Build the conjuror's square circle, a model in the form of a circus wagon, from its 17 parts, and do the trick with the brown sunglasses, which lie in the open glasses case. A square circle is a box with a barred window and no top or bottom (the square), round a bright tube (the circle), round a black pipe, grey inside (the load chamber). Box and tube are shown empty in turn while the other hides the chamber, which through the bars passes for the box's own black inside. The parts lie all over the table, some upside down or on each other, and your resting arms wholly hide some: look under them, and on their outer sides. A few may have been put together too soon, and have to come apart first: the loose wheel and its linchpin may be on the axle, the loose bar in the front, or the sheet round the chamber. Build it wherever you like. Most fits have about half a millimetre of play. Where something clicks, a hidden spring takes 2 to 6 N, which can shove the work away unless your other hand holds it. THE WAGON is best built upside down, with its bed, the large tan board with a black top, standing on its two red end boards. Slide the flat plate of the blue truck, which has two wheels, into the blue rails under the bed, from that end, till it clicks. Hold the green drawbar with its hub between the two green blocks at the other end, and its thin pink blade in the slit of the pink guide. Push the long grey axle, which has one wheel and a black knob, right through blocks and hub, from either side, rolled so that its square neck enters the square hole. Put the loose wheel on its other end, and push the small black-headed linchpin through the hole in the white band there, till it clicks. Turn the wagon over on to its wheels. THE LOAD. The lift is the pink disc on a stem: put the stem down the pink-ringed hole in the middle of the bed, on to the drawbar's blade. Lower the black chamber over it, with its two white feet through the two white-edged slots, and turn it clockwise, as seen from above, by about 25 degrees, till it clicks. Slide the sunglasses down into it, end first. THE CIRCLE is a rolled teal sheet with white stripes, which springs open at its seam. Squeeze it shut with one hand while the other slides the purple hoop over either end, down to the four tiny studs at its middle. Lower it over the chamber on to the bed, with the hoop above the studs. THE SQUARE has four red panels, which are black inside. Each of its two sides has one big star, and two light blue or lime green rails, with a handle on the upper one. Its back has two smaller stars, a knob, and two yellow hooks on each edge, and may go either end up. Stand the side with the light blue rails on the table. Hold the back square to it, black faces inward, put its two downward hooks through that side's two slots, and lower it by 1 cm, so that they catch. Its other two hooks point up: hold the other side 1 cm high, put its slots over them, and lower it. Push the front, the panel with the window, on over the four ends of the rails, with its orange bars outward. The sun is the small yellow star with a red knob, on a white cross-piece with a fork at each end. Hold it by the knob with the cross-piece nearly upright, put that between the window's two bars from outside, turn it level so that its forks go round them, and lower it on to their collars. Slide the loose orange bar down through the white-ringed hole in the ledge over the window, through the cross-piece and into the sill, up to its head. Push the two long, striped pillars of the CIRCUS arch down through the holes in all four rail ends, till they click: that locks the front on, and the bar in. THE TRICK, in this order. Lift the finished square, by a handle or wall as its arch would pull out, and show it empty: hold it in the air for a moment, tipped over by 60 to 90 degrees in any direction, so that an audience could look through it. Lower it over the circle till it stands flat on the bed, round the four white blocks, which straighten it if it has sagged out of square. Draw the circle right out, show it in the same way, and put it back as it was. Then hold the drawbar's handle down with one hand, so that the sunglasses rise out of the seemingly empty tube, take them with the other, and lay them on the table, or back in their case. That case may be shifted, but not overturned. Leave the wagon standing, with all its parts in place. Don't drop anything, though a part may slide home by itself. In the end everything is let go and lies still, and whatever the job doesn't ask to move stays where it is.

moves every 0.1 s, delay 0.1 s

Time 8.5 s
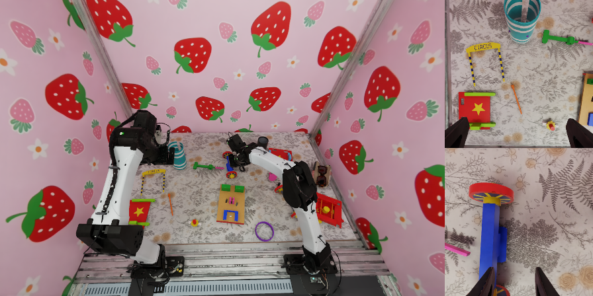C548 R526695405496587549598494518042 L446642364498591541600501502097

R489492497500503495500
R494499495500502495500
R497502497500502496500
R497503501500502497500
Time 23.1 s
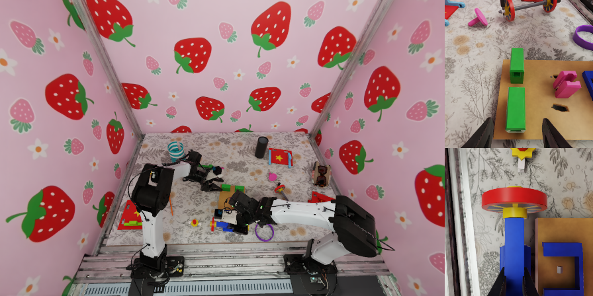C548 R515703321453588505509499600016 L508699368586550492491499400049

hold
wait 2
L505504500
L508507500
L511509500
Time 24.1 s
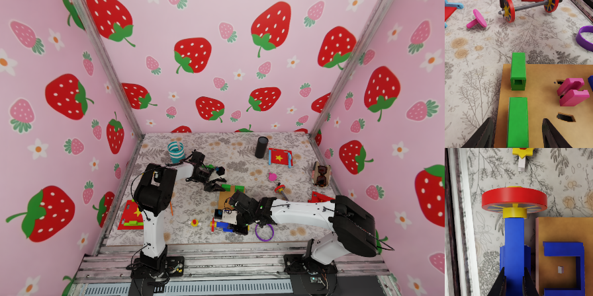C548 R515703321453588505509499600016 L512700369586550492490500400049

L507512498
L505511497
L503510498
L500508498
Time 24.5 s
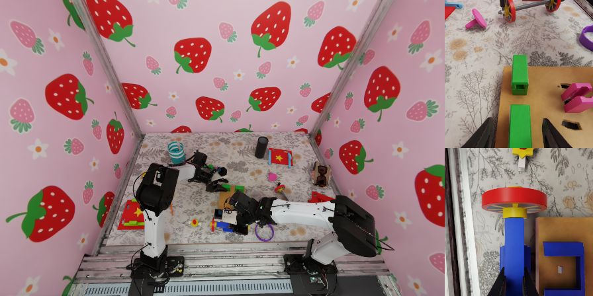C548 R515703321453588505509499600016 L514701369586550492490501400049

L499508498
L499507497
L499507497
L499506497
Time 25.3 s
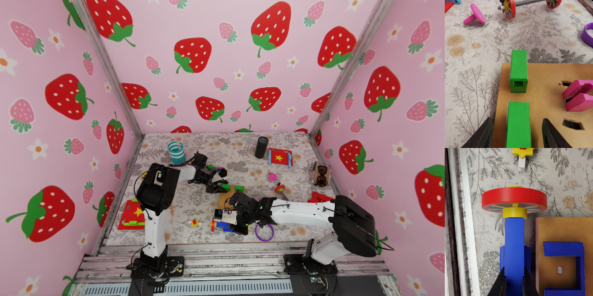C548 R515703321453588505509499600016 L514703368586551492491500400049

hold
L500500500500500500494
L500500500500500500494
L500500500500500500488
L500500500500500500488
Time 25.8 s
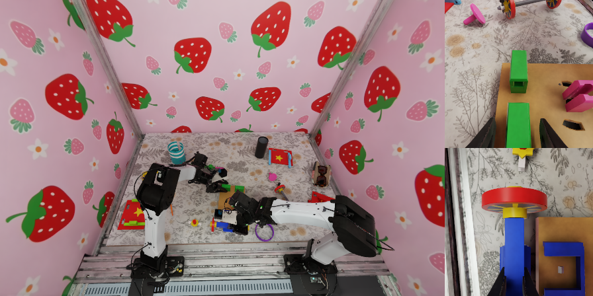C548 R515703321453588505509499600016 L514703368586551492491500400042

L500500500500500500488
L500500500500500500488
L500500500500500500488
L500500500500500500488
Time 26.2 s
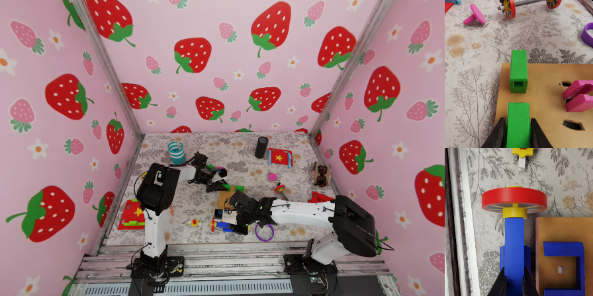C548 R515703321453588505509499600016 L514703368586551492491500400021

L500500500500500500489
L500500500500500500489
L500500499500500500494
L500500499500500500494
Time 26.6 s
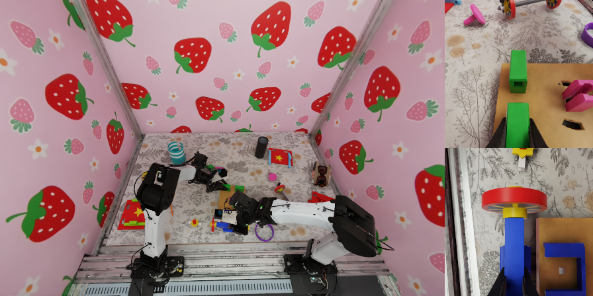C548 R515703321453588505509499600016 L514703368586551492491500400020

L500500499500500500494
L500500499500500500504
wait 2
R501500503
R502500505
R503501507
R504501509500501499490
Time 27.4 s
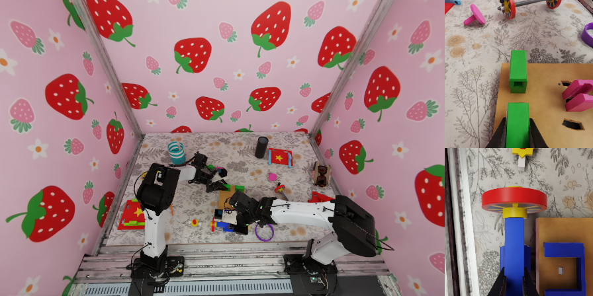C548 R515703321453588505509499600016 L514703368586551492491501400020

R503500507
R501499504
R500498502
R499497502
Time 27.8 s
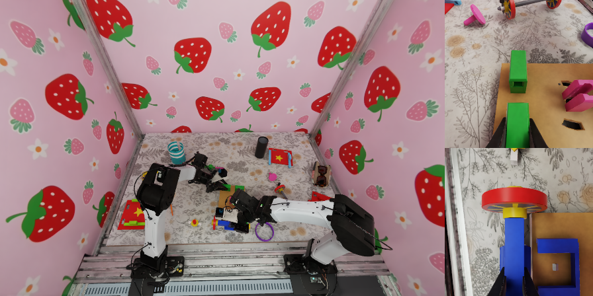C548 R516704323455589506510499600016 L514703368586551492491501400020

R499497502
R499497502
R498497502
R498497501
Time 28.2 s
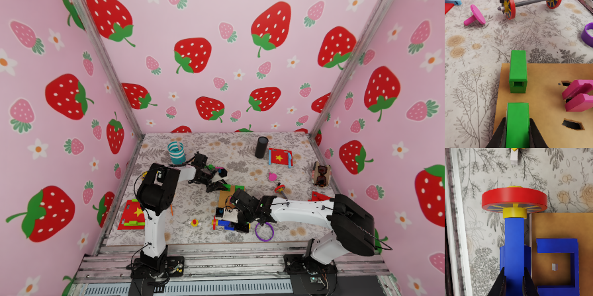C548 R516704323454589506509499600016 L514703368586551493491501400020

R498497501
R499498501
R498498501
R498498501
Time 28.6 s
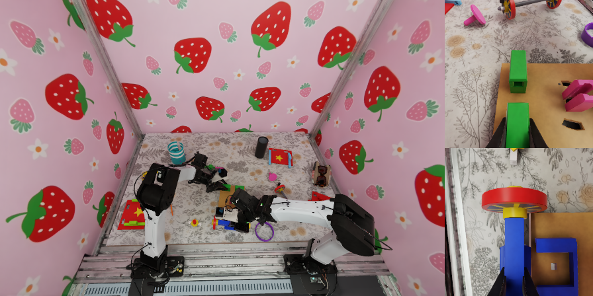C548 R516704323455589505510499600016 L514703368586551493491501400020

R498499501
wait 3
R499499501
R498498502500499502490
R498498502
R498499501
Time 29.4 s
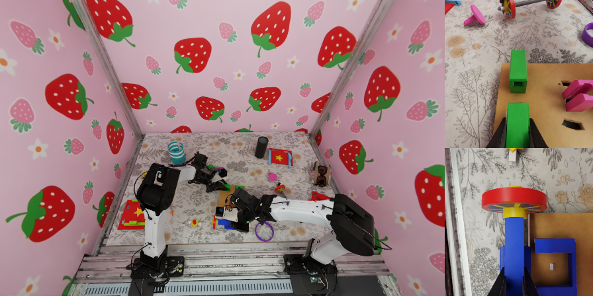C548 R516704324454589505510499600016 L514703368586551493491501400020

R498499500
R498499500
hold
hold
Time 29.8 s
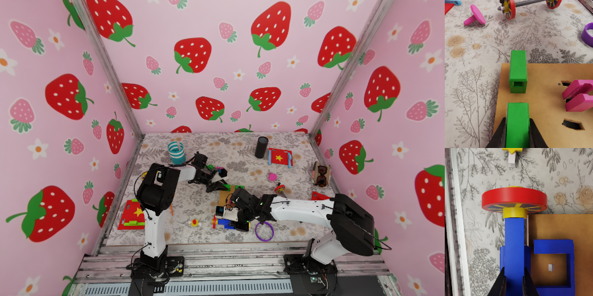C548 R516703324453588505509499600016 L514703368586551493491501400020

hold
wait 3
R502500503
R502501506
R502501506
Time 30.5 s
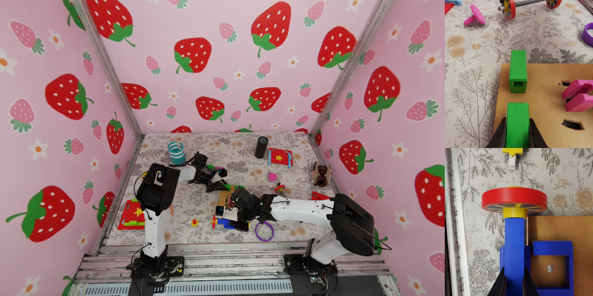C548 R516703325453588505509499600016 L514703368586551493491501400020

R501501506
R500500506
R500500506
R501500507500499499490
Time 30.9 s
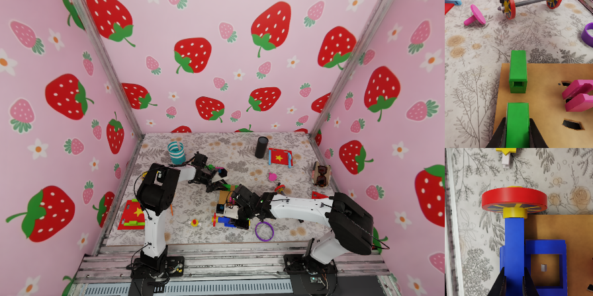C548 R516703326453588505509500600016 L514703368586551493491501400020

R502500508
R502500506
R501500503
hold
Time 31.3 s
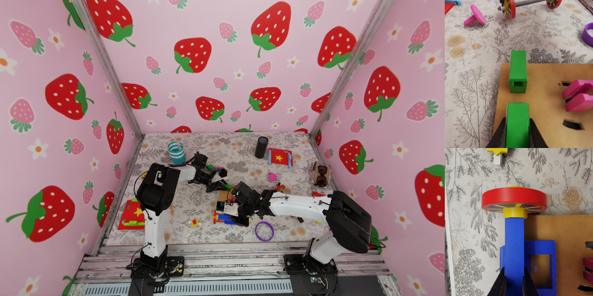C548 R516703329453588505509499600016 L514703368586551493491501400020

hold
R501500498
R501500498
R501500498
hold
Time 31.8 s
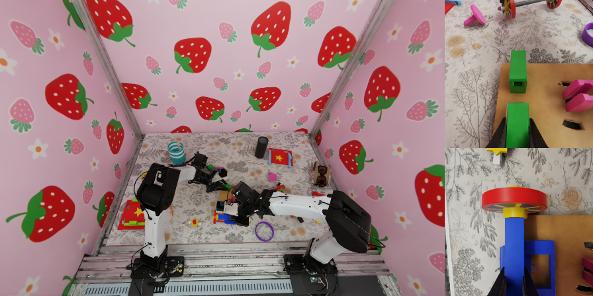C548 R516703329453588505509499600016 L514703368586551493491501400020

R501499505502501500490 L501501496498501500500
R501497512505503500490 L502502491496502499500
R501496518507504500490 L503503487495502499500
R501495524509506500490 L504504483493503499500
R501494528511507500490 L504505479491504498500
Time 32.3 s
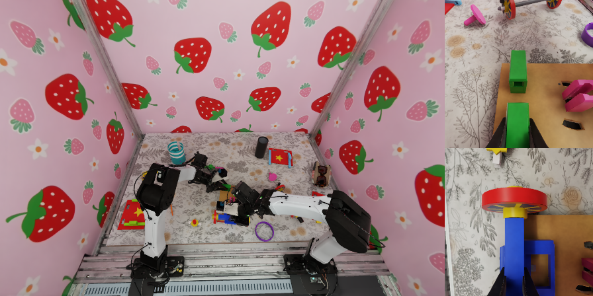C548 R517703330453588505509499600016 L514703368586551493491501400020

R501492531512508500490 L505506476490505498500
R501492531512508500490 L505506477490505498500
R500492531512507500490 L504506477490505498500
R501492533512507500490 L504506477490504498500
R501492535512507501490 L505506477490504498500
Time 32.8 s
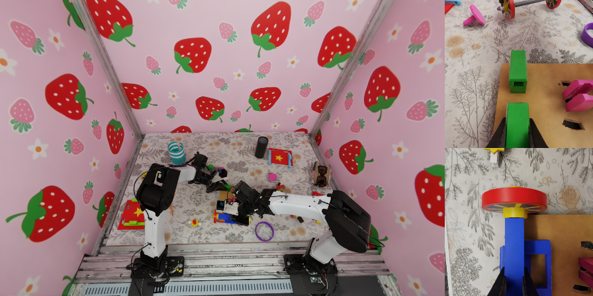C548 R517703330454589505509499600016 L515703368586551493491501400020

R501492537512507501490 L505506477490504498500
R501492538512507501490 L504506477490505498500
R500492539513507501490 L504506477490505499500
R500492537513506501490 L504506477490505499500
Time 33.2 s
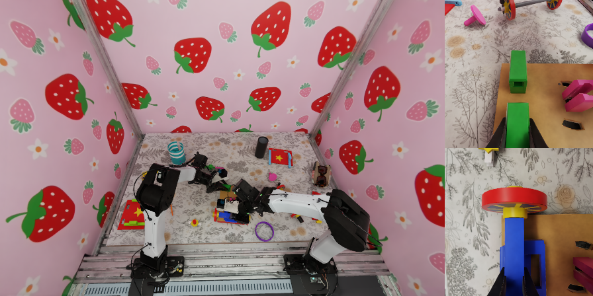C548 R517703332454588505510499600016 L515703368586550493492501400020

R500491537513506501490 L504506478490505499500
R500491538513507501490 L504506478490505499500
R500491537512506501490 L503506478490505499500
R500491537512506501490 L503506479490504499500
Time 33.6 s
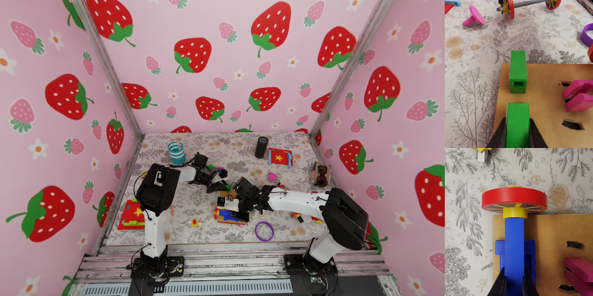C548 R517703334454589505510499600016 L515703368586550493491501400020

R500491536513507501490 L503506479490504499500
R500491536514507500490 L503506479490504499500
R499493529511505500490 L501505485492503499500
R498494522509504501490 L500504489494502499500
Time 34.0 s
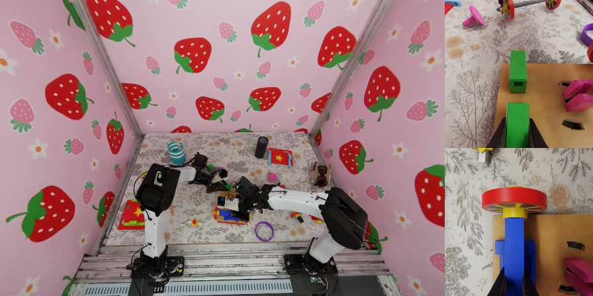C548 R517703334453588504509501600016 L515703368586550493491501400020

R498496518507503501490 L499503493495502500500
R498497514506502501490 L498502495496501500500
R498497511505501501490 L498502497497501500500
R497498509504501501490 L497501499498500500500
R497499506503500501490 L497501501
R497499504502500501490 L496500504500499500500
R497500501501499501490 L495500506
R497500501 L495500506
R497500501 L496500506
R497500501 L496500506
R497500501 L496500506
R498500501 L496500506
R498500502 L496500506
R498500502 L496500506
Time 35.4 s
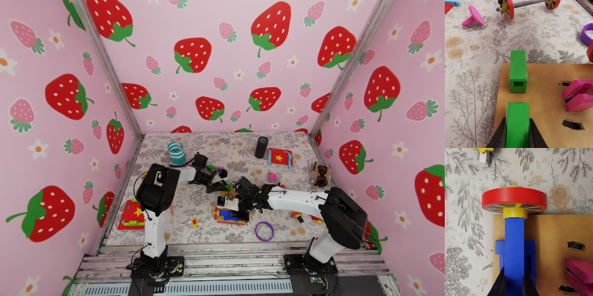C548 R517703334453588503509501600016 L515703367586550492491501400020

R499500502 L496500506
R499500502 L497499505
R500500503 L498500504
R500500502 L499499504
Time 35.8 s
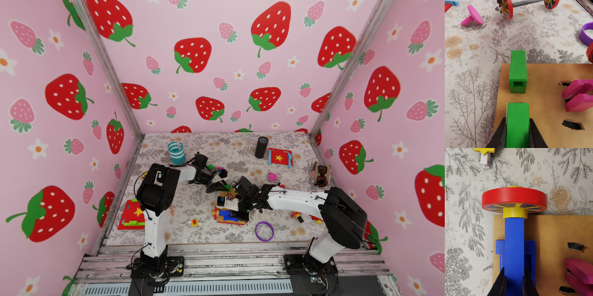C548 R517703334453588503509501600016 L515703367586551492490501401020

R500500502 L499499504
L499500504
R500500502 L499499504
L499500503
L499500503
L500500502
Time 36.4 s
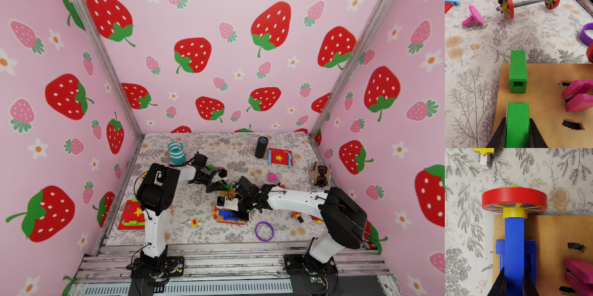C548 R517703334452588504508500600016 L514703368586550492490500400020

hold
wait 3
R501500500500501500530 L500500501501499501530
R501500500500500500530 L500500501500499501530
R501501499499500499524 L500499500501500501518
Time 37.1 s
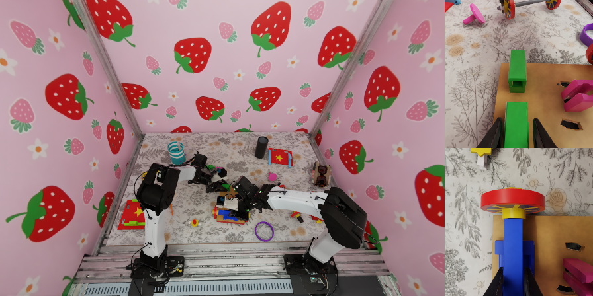C548 R516703335452587506508498600033 L514703368586550492492498400040

R504503495497500498500 L501498500503501500500
R505503494497500498500 L501498500504501500500
R505503494497500498500 L501498501504501500500
R505503495497500498500 L501498501503501500500
